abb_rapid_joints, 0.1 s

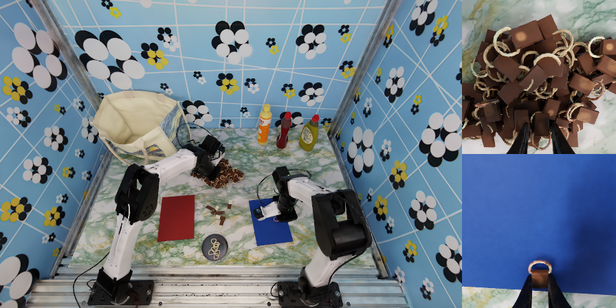R joints 12 97 53 -46 0 -89, 263 -250 21, -2 0 -100, 98 18 -2, 15. L joints -32 131 106 -45 0 0, 446 30 47, 28 -18 -94, -52 -85 0, 24. Camera -120 -60 886, 63 1 -77, 1 -100 -1
T_ROB_R: MoveAbsJ [12.3,97.4,53.2,-46.5,-0.1,-88.7], vmax, fine, tool0;
T_ROB_R: g_MoveTo 14.7;
T_ROB_L: MoveAbsJ [-32.3,131.4,106.1,-44.6,0.0,-0.2], vmax, fine, tool0;
T_ROB_L: g_MoveTo 24.2;

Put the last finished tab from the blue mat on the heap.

T_ROB_R: MoveAbsJ [15.6,95.8,61.7,-53.5,-1.3,-78.8], vmax, fine, tool0;
T_ROB_R: g_MoveTo 9.6;
T_ROB_L: MoveAbsJ [-31.3,125.5,102.9,-49.1,0.5,-4.0], vmax, fine, tool0;
T_ROB_L: g_MoveTo 24.3;
